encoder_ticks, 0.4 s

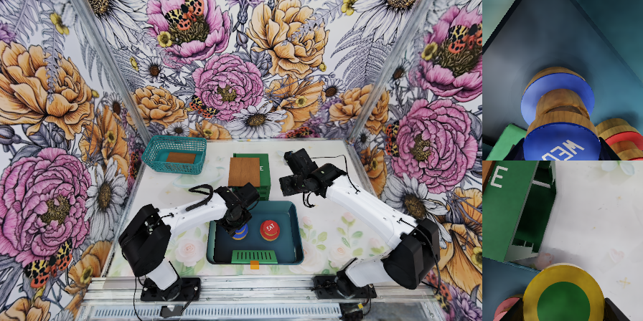R joints 33 83 73 -50 9 15, 313 -134 200, 50 12 -86, 25 -97 1, 63. L joints -49 93 63 -52 -1 -91, 204 67 86, 10 -10 -99, 66 -74 14, 57. Camera -133 47 886, 64 1 -77, -1 -100 -2
2421,2993,2877,1476,2153,2221,63,1488,3109,2770,1461,2040,1012,57

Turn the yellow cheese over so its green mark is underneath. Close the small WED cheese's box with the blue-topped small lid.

2421,2993,2877,1476,2153,2221,53,1497,3112,2752,1473,2045,1025,46
